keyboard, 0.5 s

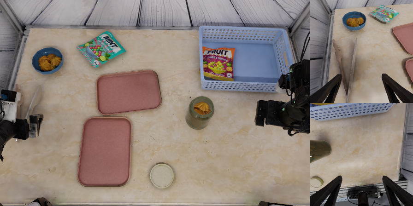R 350 686 261, 3 99 16, 98 0 -18, 86. L -413 770 311, 13 68 72, 99 -2 -16, 86. Camera 856, 1 91 42, 100 -1 0

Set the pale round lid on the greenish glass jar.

L> d50 r10 s24 k4 e8 j1
